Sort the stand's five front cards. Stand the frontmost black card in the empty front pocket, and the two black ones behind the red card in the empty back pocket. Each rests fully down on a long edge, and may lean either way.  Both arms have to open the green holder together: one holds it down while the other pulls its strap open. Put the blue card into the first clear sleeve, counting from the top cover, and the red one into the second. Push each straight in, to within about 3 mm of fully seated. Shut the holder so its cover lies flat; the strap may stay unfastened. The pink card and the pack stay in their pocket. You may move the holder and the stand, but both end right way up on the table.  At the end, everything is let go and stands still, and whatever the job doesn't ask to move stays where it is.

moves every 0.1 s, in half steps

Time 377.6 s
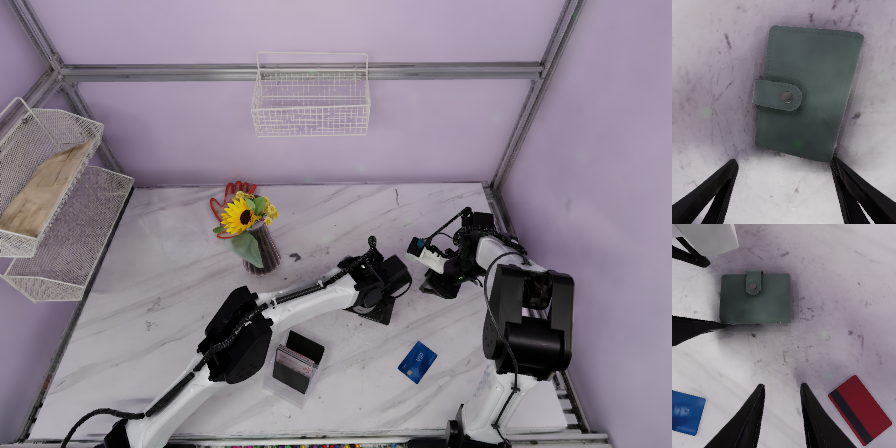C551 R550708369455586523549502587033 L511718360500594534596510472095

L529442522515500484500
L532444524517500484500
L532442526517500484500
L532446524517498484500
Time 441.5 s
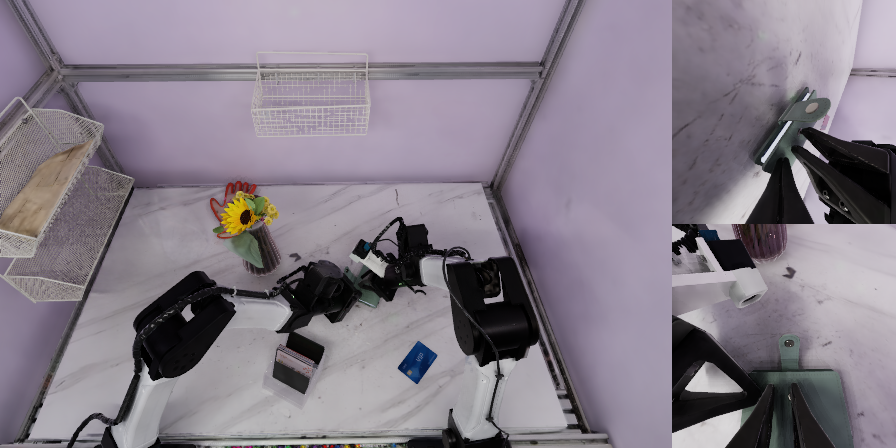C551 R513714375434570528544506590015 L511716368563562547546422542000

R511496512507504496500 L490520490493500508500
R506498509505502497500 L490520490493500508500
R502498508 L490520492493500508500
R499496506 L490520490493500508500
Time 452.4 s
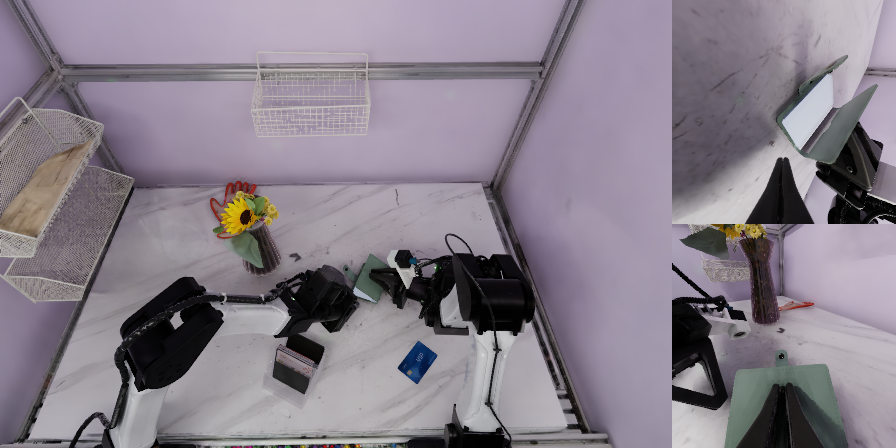C551 R518706377411513545545502589005 L509715360557570543550429549000

R503512485
R503518485495498503500
R503520487494498501500
R500516490
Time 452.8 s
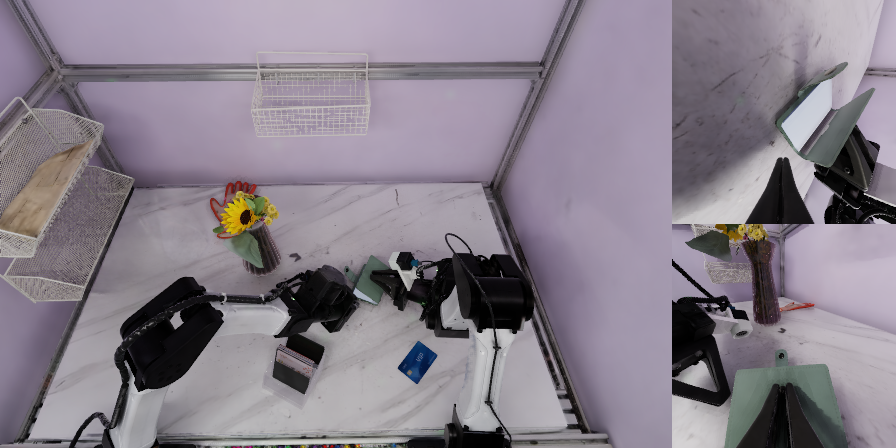C551 R518706375411512544545503589005 L509715360557570542550429549000

R499508494
R499504496
hold
hold
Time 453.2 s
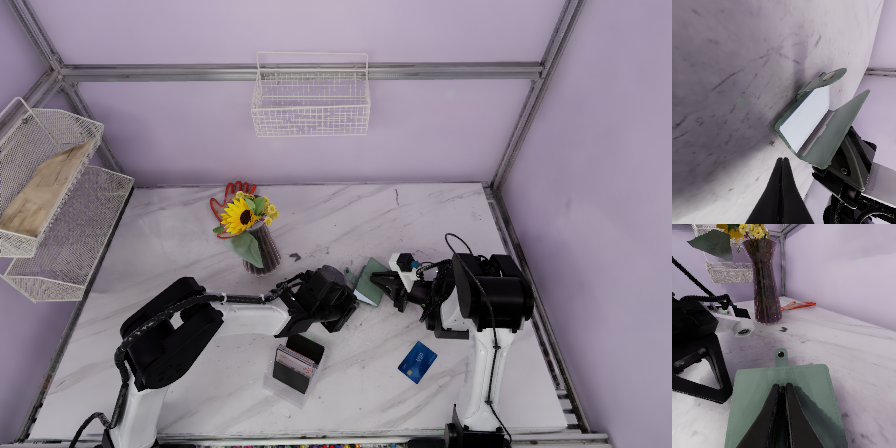C551 R518707375411512544544504590005 L509715360557570542550429549000

hold
L500508510505508493500
L500516520510514488500
L507516521508514488500
L505520522505510493500
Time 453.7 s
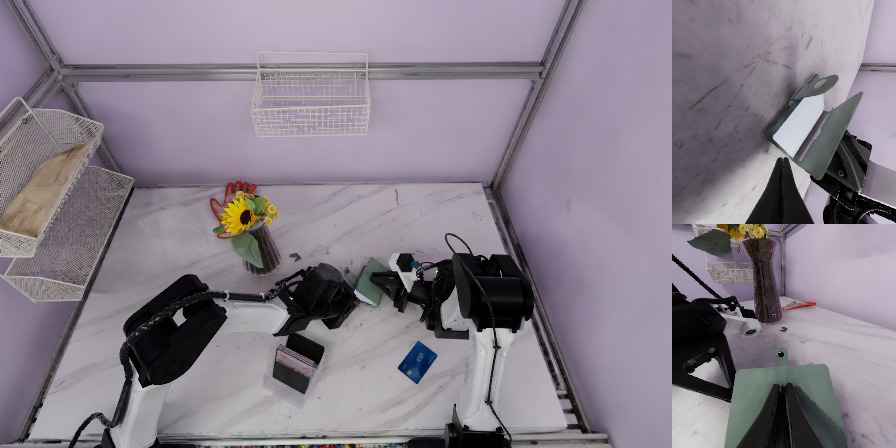C551 R518707375411512544544504590005 L510716362561567543550426545000

L510514516501506496500
L517504515501506494500
L517502515503504493500
L511506512501502494500
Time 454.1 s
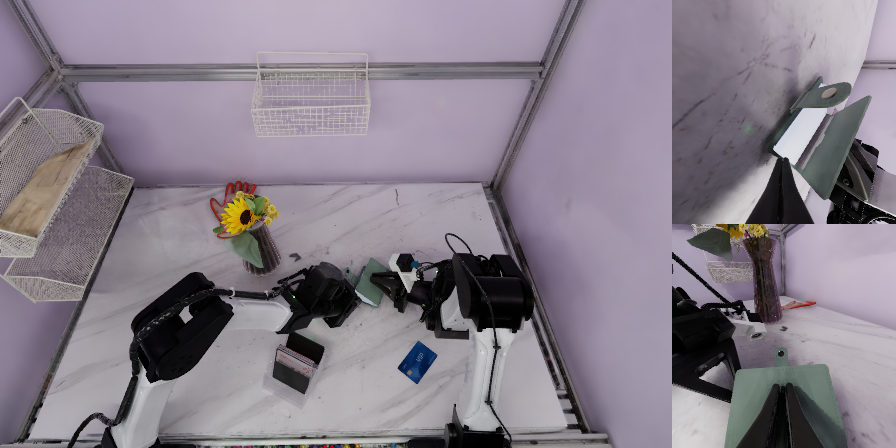C551 R518707375411513544544504590005 L511718364562566541551425543000

L506514509
L504516509
L502518508
L500522508
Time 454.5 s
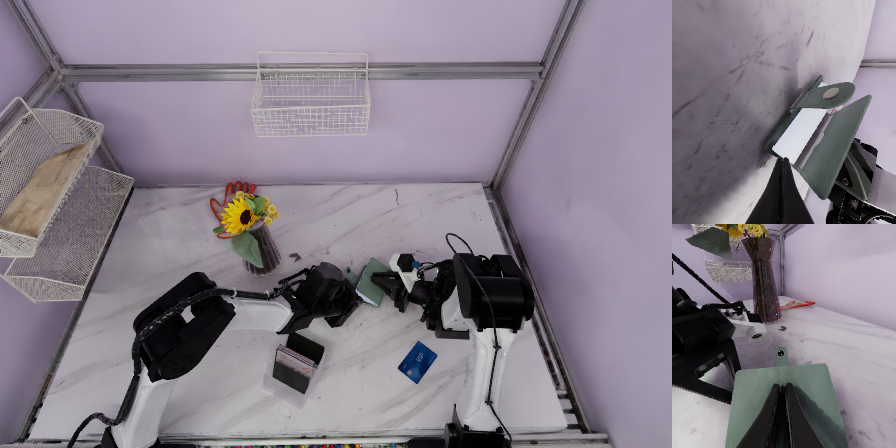C551 R519707375411513544545504589005 L512718364564565541550424543000

L497524507
L497524507
L495524505
L495524505
